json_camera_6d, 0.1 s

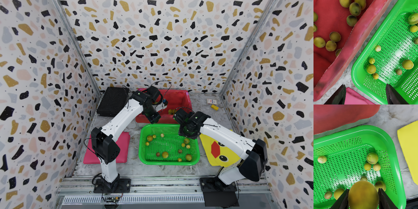R 180 178 788, 7 39 92, 95 24 -18, 40. L -17 83 794, 23 46 86, 58 65 -50, 60. Camera 891, 2 -64 -77
{"right": {"position": [0.180, 0.178, 0.788], "rotation": [0.293, -0.887, 0.358, 0.953, 0.242, -0.181], "gripper": 0.040}, "left": {"position": [-0.017, 0.083, 0.794], "rotation": [0.786, -0.608, 0.117, 0.576, 0.650, -0.496], "gripper": 0.060}}

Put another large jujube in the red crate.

{"right": {"position": [0.184, 0.134, 0.782], "rotation": [0.200, -0.921, 0.333, 0.980, 0.196, -0.046], "gripper": 0.036}, "left": {"position": [-0.013, 0.129, 0.780], "rotation": [0.862, -0.491, 0.130, 0.466, 0.663, -0.586], "gripper": 0.061}}
